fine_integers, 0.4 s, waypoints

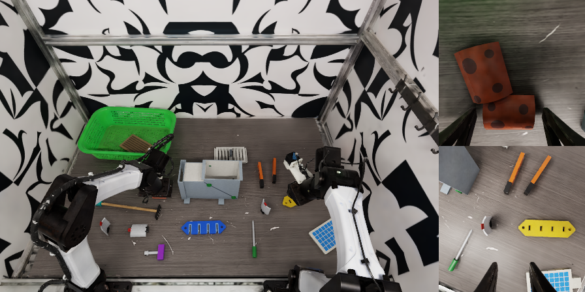R 261 -307 175, 38 17 -91, 42 -91 0, 32. L 343 162 17, 25 -1 -97, -4 -100 0, 72. Camera -108 -57 884, 62 -1 -79, -1 -100 1
26052,-30730,17473,-29134,-6424,-6329,3191,34298,16234,1685,31127,-581,3957,7158

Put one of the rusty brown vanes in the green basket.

26054,-30723,17481,-29131,-6427,-6334,3184,34256,16257,1673,31142,-602,3930,3130
